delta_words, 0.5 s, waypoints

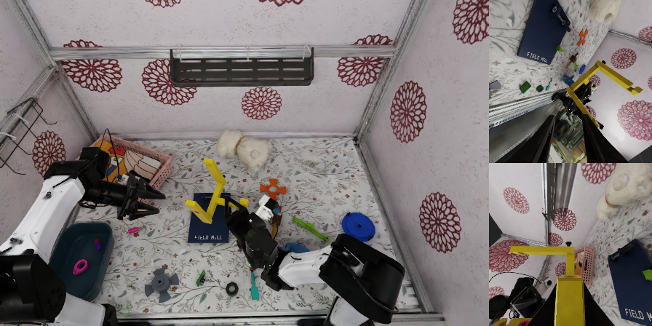R -45 694 435, -44 -1 90, 23 97 13, 16. L -239 649 407, 82 56 12, 44 -74 50, 39. Camera 900, 0 76 65, 100 0 0

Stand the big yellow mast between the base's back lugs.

R left 3 up 4 away 1 tipleft 1 close 15 L right 35 up 6 near 11 tipnear 27 ccw 3 tipright 8 close 1
